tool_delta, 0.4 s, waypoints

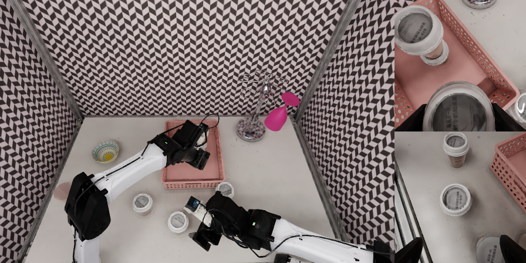R 10 745 248, -60 75 29, 44 0 90, 93. L 4 716 490, 32 81 49, 83 0 -55, 72. Camera 884, 1 76 65, 100 -1 0

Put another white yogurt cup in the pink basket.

R503495521499503500501 L514511510502500498497
